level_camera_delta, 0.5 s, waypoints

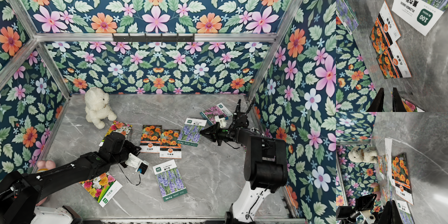R 165 779 511, -83 42 37, 38 91 -18, 2. L -132 780 415, 51 66 55, -45 75 -48, 15. Camera 885, 0 77 63, 100 0 0

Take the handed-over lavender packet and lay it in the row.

R511514501497464495498 L427514513505479497501
